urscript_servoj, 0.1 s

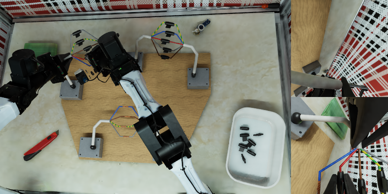R joints 30 134 104 -4 -32 -86, 504 79 128, 37 80 -47, 54 23 81, 10. L joints -14 106 72 -4 11 -117, 498 148 153, 72 -36 -59, 69 29 66, 10. Camera 123 -238 942, 26 14 -95, 0 -99 -14
servoj([0.5164, 2.3347, 1.8107, -0.0672, -0.5566, -1.5010]) # right
rq_move(225) # right
servoj([-0.2418, 1.8452, 1.2556, -0.0614, 0.1838, -2.0479]) # left
rq_move(226) # left

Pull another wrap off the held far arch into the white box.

servoj([0.4550, 2.4157, 1.9076, -0.0933, -0.8531, -1.5422]) # right
rq_move(255) # right
rq_move(255) # left
